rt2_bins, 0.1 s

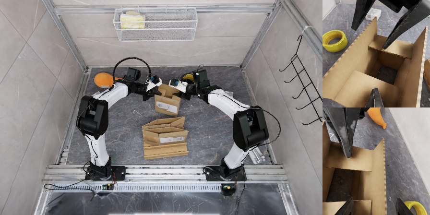R 415 -62 170, 46 67 -59, 88 -27 38, 56. L 400 32 150, 9 -86 -50, -99 -11 2, 0. Camera -150 13 922, 51 1 -86, 0 -100 -1

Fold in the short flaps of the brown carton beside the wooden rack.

0 128 128 128 128 128 128 104 128 128 128 128 128 128 255
